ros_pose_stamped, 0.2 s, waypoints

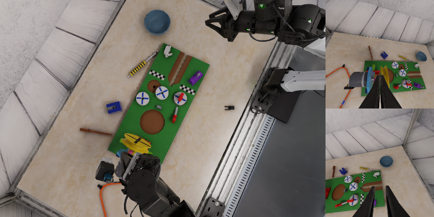R 344 -309 281, 83 -1 -55, -12 -98 -16, 24. L 380 169 302, 75 -15 -64, -1 -98 21, 0. Camera 318 72 845, 6 -12 -99, -89 -46 0
right_pose: {position: {x: 0.3437, y: -0.3093, z: 0.2812}, orientation: {x: -0.877, y: 0.089, z: -0.470, w: 0.042}}
right_gripper: {position: 0.0240}
left_pose: {position: {x: 0.3802, y: 0.1692, z: 0.3016}, orientation: {x: 0.905, y: 0.039, z: 0.411, w: 0.101}}
left_gripper: {position: 0.0000}

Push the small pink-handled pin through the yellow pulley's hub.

right_pose: {position: {x: 0.3438, y: -0.3093, z: 0.2811}, orientation: {x: -0.877, y: 0.089, z: -0.470, w: 0.042}}
right_gripper: {position: 0.0235}
left_pose: {position: {x: 0.3789, y: 0.1732, z: 0.2870}, orientation: {x: 0.936, y: 0.035, z: 0.336, w: 0.100}}
